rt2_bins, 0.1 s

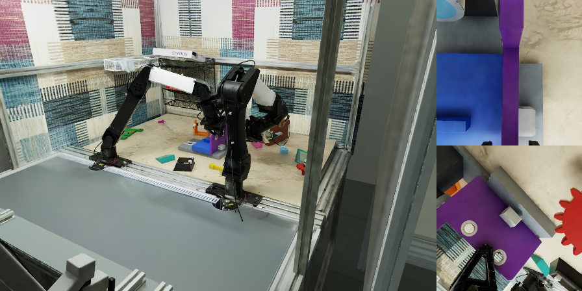R 278 -213 122, 23 78 -59, -71 -28 -65, 41. L 295 -80 104, 50 -1 -87, -3 -100 0, 24. Camera -864 -705 576, 82 44 -37, 47 -88 0

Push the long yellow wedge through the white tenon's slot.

0 128 128 128 128 128 128 143 127 128 130 128 128 127 187
